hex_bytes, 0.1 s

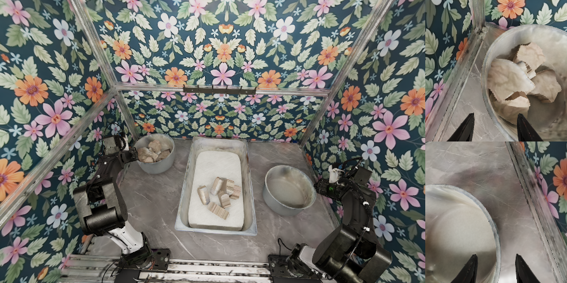R 503 692 376, 7 81 58, 94 15 -32, 39. L -415 692 561, -10 69 71, 97 -10 23, 45. Camera 865, 1 72 69, 100 -1 0

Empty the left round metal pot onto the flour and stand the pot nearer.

8057FB7E48037F380292484F7C68237F97BB7EB84D
